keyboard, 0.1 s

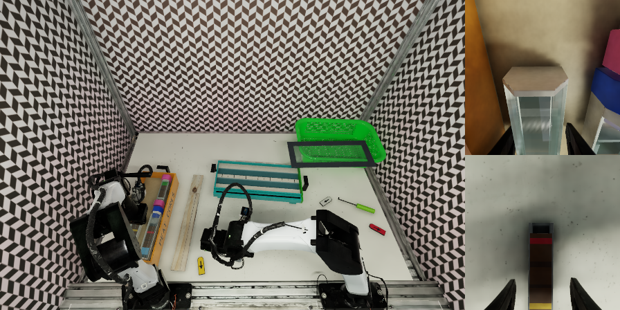R 37 829 292, 13 89 43, 97 -2 -24, 48. L -344 823 361, 0 100 4, 100 0 -8, 44. Camera 883, 0 77 63, 100 -1 0

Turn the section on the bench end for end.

R> x1
